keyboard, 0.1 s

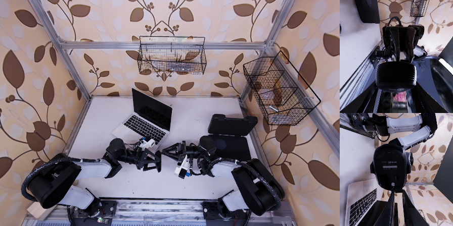R -26 684 330, -100 -2 0, 2 -100 0, 13. L -61 697 286, 97 1 -22, 2 -100 2, 57. Camera 888, -1 77 63, 100 1 0

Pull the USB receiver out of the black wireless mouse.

R> d7 f3 w12 k6 e4 l1 x7 L> d1 s1 x41
